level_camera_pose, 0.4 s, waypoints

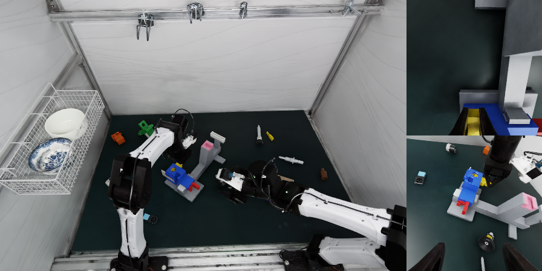R 73 702 365, -73 53 43, 33 -27 90, 69. L -97 786 517, 11 99 13, 82 -1 -58, 15. Camera 875, 0 77 64, 100 1 0
R518676341427553543533473590069 L476697379511599513582499442015

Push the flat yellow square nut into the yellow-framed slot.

L473697376510599512582499443000
